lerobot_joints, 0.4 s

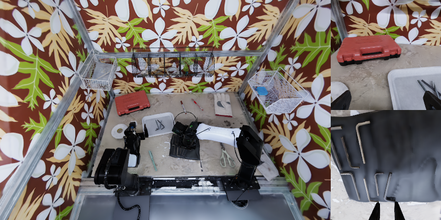R joints 54 108 78 -55 -1 69, 210 -12 66, 4 5 -100, -27 -96 -6, 16. L joints -5 85 8 67 -6 -3, 345 290 125, 98 1 -18, 2 -100 3, 94. Camera -118 114 892, 61 -1 -79, -5 -100 -2
{"right_j1.pos": 54.0, "right_j2.pos": 107.5, "right_j3.pos": 77.5, "right_j4.pos": -55.2, "right_j5.pos": -0.6, "right_j6.pos": 69.1, "right_grip.pos": 17, "left_j1.pos": -4.5, "left_j2.pos": 84.7, "left_j3.pos": 8.0, "left_j4.pos": 67.1, "left_j5.pos": -6.2, "left_j6.pos": -2.8, "left_grip.pos": 100}

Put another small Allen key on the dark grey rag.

{"right_j1.pos": 36.1, "right_j2.pos": 113.2, "right_j3.pos": 88.0, "right_j4.pos": -58.8, "right_j5.pos": -1.0, "right_j6.pos": 80.6, "right_grip.pos": 17, "left_j1.pos": -4.5, "left_j2.pos": 84.7, "left_j3.pos": 8.0, "left_j4.pos": 67.1, "left_j5.pos": -6.2, "left_j6.pos": -2.8, "left_grip.pos": 100}
